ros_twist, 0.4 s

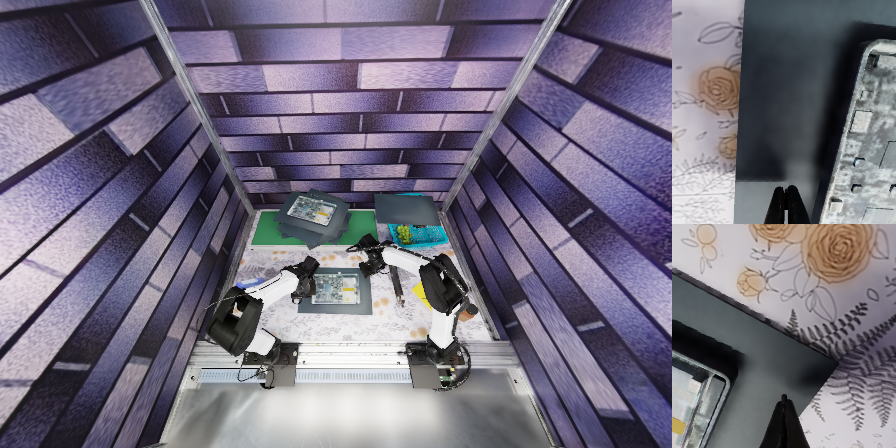R 316 -82 36, 9 16 -98, 45 -89 -10, 2. L 223 193 29, 13 -1 -99, 13 -99 3, 5. Camera -99 47 920, 63 1 -78, 0 -100 -2

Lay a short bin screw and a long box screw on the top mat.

right_twist: {linear: {x: 0.001, y: 0.000, z: 0.004}, angular: {x: 0.00, y: 0.00, z: 0.00}}
right_gripper: {position: 0.000}
left_twist: {linear: {x: 0.002, y: -0.001, z: 0.001}, angular: {x: 0.00, y: 0.00, z: -0.01}}
left_gripper: {position: 0.000}
